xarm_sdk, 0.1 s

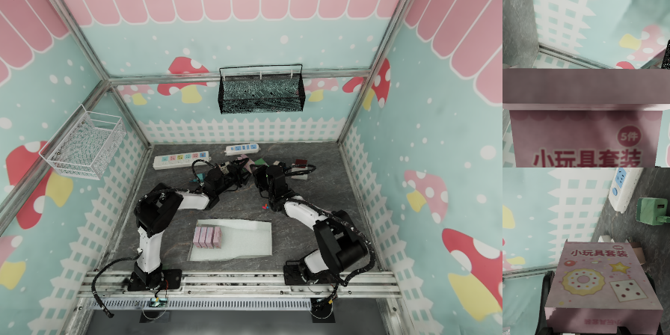R 386 -101 187, 81 49 -31, -25 -19 -95, 36. L 425 -77 161, 64 -77 -2, 26 19 95, 65. Camera -152 -93 922, 60 0 -80, -3 -100 -2
right.set_servo_cartesian([386.1, -100.8, 187.3, -108.2, -1.9, -58.2])
right.set_gripper_position(330)
left.set_servo_cartesian([425.0, -77.2, 161.4, 91.4, 18.7, 40.2])
left.set_gripper_position(593)

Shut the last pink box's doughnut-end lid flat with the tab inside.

right.set_servo_cartesian([372.8, -113.9, 187.9, -109.1, -1.4, -60.0])
right.set_gripper_position(332)
left.set_servo_cartesian([424.9, -76.5, 165.3, 91.0, 18.5, 40.4])
left.set_gripper_position(552)
